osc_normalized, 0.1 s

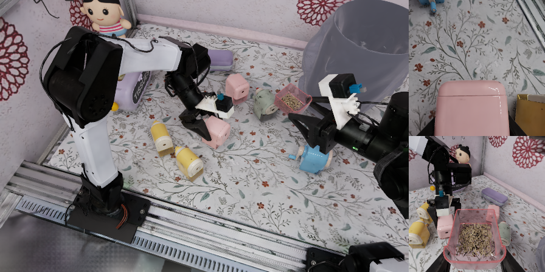R 242 -102 256, 53 80 -28, 84 -53 7, 54. L 254 95 86, -27 -61 -75, -94 33 7, 55. Camera -134 -5 695, 50 16 -85, 28 -96 -2

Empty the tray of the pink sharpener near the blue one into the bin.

[0.070, -0.121, 0.108, 0.000, -0.034, -0.057, 0.26, 0.002, 0.000, -0.042, 0.000, 0.000, 0.000, 0.33]
